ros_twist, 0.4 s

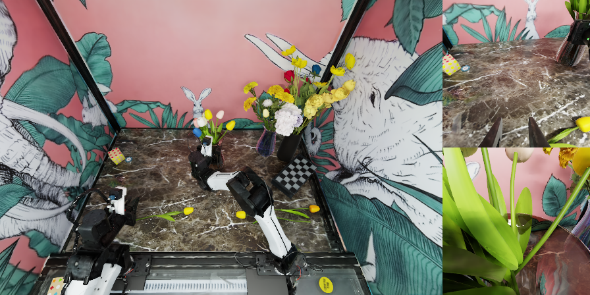R 486 -30 161, 94 -34 -6, -34 -94 3, 68. L 195 273 180, 92 -17 -35, -18 -98 0, 28. Camera -118 -53 882, 63 -2 -77, 0 -100 2

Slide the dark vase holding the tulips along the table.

right_twist: {linear: {x: 0.000, y: 0.000, z: 0.001}, angular: {x: 0.01, y: 0.00, z: 0.01}}
right_gripper: {position: 0.094}
left_twist: {linear: {x: 0.000, y: 0.000, z: 0.000}, angular: {x: 0.00, y: 0.00, z: 0.00}}
left_gripper: {position: 0.028}
